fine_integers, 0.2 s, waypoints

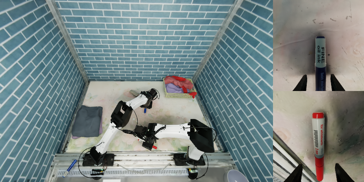R 98 -35 35, -1 -3 -100, 91 -42 0, 56. L 421 -33 20, 30 -3 -95, -17 -99 -2, 42. Camera -125 69 895, 64 -2 -77, -1 -100 2
9803,-3512,3451,26342,16767,-402,5591,42051,-3319,2048,30874,-2675,4862,4202

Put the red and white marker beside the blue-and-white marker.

9933,-3345,1774,26424,16960,-228,5658,40638,-1089,7057,30870,-1044,4082,4385
